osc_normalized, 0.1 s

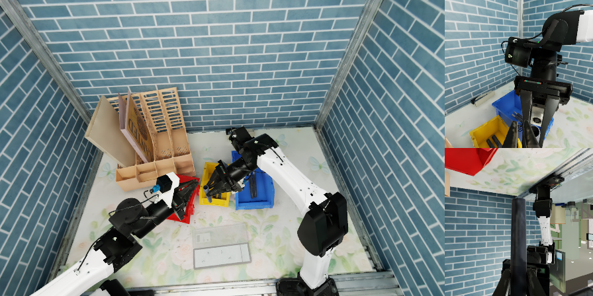R 263 -1 261, -33 83 -45, -93 -38 -1, 14. L 256 39 321, 63 -77 1, -77 -63 0, 4. Camera -61 -36 888, 62 -2 -79, -6 -100 -2

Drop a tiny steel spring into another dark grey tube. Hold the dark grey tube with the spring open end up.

[0.000, 0.000, 0.000, 0.000, 0.000, 0.000, 1.00, -0.013, -0.046, -0.019, 0.000, 0.000, 0.000, 0.97]
